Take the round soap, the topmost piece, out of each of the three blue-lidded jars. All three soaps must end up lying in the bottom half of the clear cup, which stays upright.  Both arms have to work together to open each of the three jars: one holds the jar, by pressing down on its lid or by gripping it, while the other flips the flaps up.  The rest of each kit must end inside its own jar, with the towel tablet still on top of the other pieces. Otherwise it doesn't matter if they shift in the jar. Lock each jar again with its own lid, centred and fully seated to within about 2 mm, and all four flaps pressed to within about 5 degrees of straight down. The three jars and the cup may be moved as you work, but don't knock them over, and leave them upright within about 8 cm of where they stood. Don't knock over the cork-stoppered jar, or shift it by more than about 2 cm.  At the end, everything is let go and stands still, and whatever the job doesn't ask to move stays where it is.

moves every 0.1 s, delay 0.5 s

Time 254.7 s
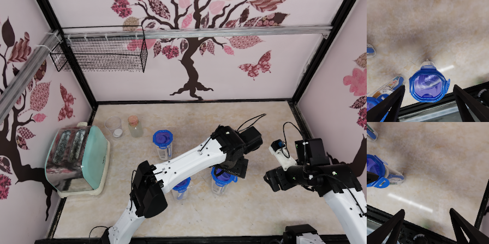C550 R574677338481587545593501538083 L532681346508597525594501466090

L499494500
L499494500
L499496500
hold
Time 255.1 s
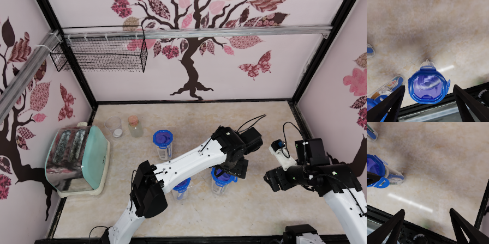C550 R574677338481587545593501538083 L532682346507597525594502466090

hold
hold
hold
L499507500499501501500
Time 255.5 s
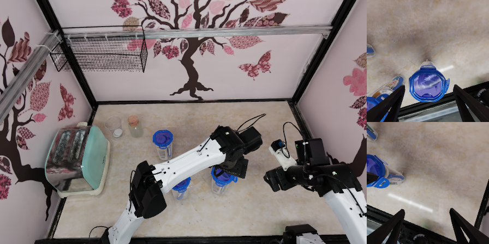C550 R574677338481587545593501538083 L532681346508596525594501466091

L498512501499502501500
L498511500
L501505500
L503498501501502498500
L503497501
L502497500
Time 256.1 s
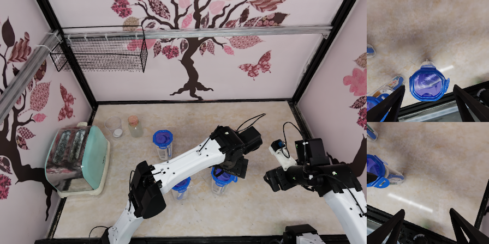C550 R574677338481587545593501538083 L532681345508596525594501466091

L501499500
hold
hold
hold
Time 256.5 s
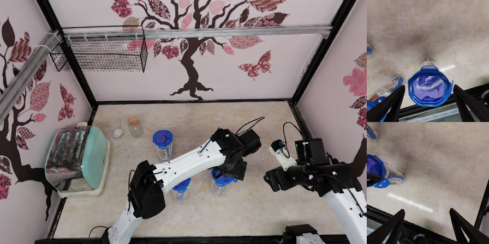C550 R574677338481587545593501538083 L531684345507597525594502465091

hold
L502506501500500498500
L505512503
L503515503
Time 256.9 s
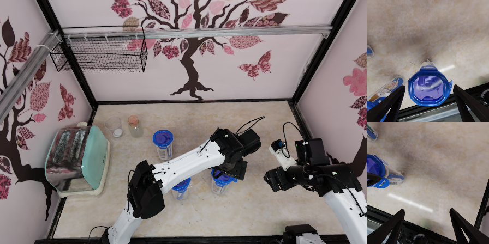C550 R574677338481587545593501538083 L532684345508596525593502464091

L502515503
L500513501499500500500
L498512501
L498512501
